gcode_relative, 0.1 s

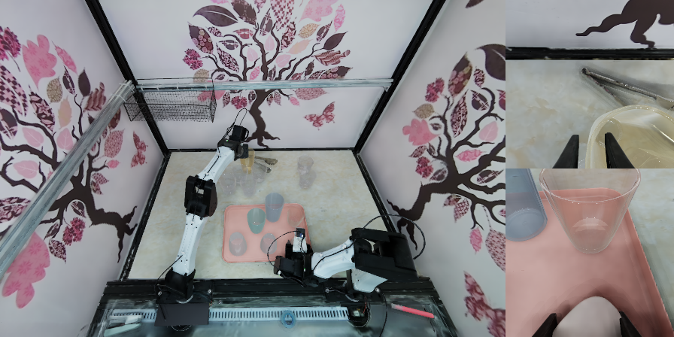R 177 -123 23, 82 -3 -57, -5 -100 -1, 50. L 606 119 135, 64 -4 -77, -1 -100 5, 23. Camera -138 47 896, 64 0 -77, -1 -100 -1

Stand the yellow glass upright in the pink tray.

T1 G91 G1 X0.0 Y0.0 Z0.0 A0.0 B0.0 C0.0 S44.3
T2 G91 G1 X0.0 Y0.0 Z0.7 A-0.1 B-0.3 C0.1 S12.5
